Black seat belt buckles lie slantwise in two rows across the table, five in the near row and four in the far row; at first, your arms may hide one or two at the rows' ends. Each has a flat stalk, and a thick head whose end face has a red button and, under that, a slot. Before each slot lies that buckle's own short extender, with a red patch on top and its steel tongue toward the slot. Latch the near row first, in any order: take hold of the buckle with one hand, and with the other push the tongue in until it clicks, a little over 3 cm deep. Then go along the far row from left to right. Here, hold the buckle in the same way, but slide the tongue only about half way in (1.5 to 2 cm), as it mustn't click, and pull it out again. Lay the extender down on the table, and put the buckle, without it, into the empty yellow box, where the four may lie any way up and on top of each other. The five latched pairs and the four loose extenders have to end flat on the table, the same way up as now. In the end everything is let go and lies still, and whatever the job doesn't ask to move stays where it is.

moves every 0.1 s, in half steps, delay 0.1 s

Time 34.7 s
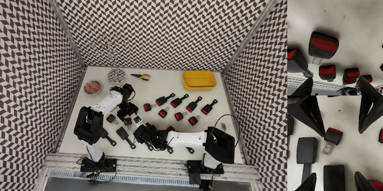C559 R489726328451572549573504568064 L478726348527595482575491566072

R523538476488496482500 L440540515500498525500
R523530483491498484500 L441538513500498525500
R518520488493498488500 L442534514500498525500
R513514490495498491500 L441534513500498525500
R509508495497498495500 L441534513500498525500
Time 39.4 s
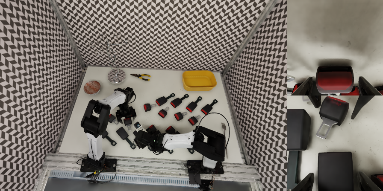C559 R491740324457579543573503568072 L472739349509596475595498530072

L496510497
L496510497
L497508499
L498506501
hold
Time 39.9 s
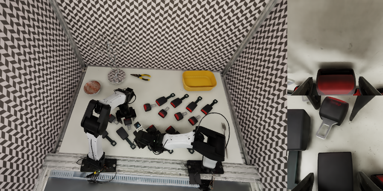C559 R491740324457579544573503568072 L471740348509597476596499529072

hold
hold
hold
hold
R500500500502500499462 L501500497500500500462
R500500500502500499462 L501500497500500500462
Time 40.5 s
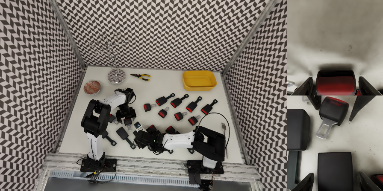C559 R491740324457579544573503568055 L471741348508597476596499528054

R500500500500500500479 L500498500500498500480
R500500500500500500486 L500498500500498500485
R500500500500500500486 L500498500500498500485
R500500500500498500486 L500498500500500500485
L502494499500496500490
L502490499500492500490
L504490495500480500490
L505490493500468500490
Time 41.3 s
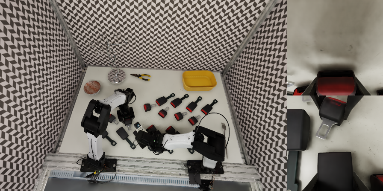C559 R491740324457579544573502568049 L471741348508597476595499530050

L509492491499456498490
L510492490501450497490
L512492489501448497490
L513492490501448497490
L513494495501456497490
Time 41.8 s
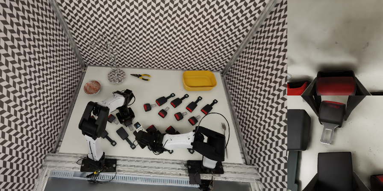C559 R491740324457579544573502568049 L472741346513597479584500554050

L512496498500466496490
L512496500500476496490
L511496503502486495490
L509496504503492496490
L509496504503494496490
